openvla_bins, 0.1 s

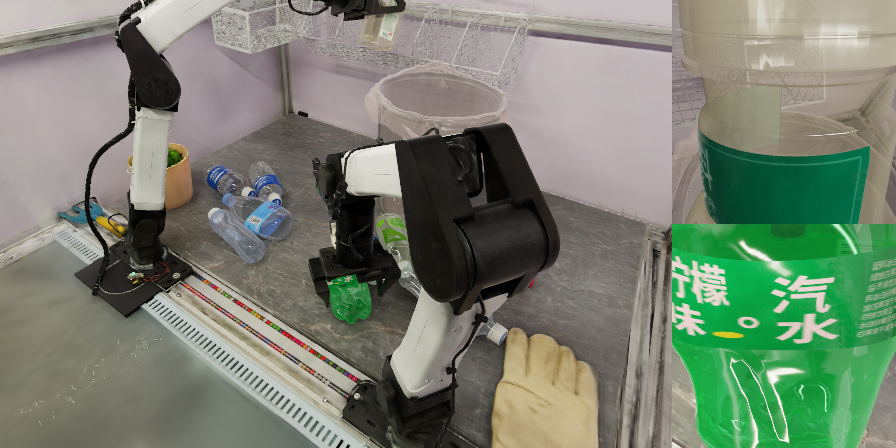R 30 121 669, 2 79 61, 97 -16 18, 92. L 95 -398 716, 88 7 47, 43 31 -85, 59. Camera 577, 0 -78 -63

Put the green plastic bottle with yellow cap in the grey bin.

128 131 132 129 128 128 255 135 131 133 136 129 127 53
